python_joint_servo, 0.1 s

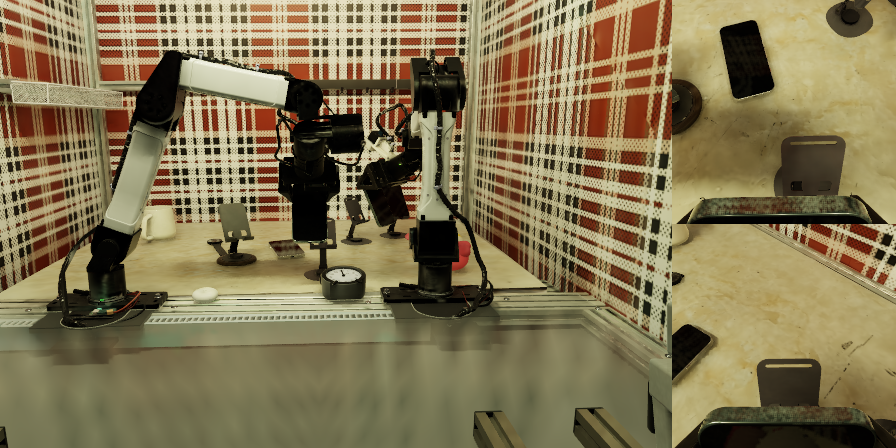R joints -6 92 58 -9 -45 -32, 419 -224 165, 58 66 -48, 74 -67 -1, 71. L joints -86 112 101 -76 -44 -86, 148 -68 177, 69 2 -72, 2 -100 -1, 71. Camera -896 -86 338, 98 -4 -21, -4 -100 -1
right.servo_j([-0.098, 1.602, 1.021, -0.149, -0.794, -0.560])
right.gripper.move(0.071)
left.servo_j([-1.502, 1.954, 1.764, -1.326, -0.773, -1.492])
left.gripper.move(0.071)

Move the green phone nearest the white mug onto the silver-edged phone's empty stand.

right.servo_j([-0.064, 1.625, 1.061, -0.130, -0.750, -0.506])
right.gripper.move(0.056)
left.servo_j([-1.463, 1.976, 1.784, -1.255, -0.789, -1.399])
left.gripper.move(0.055)
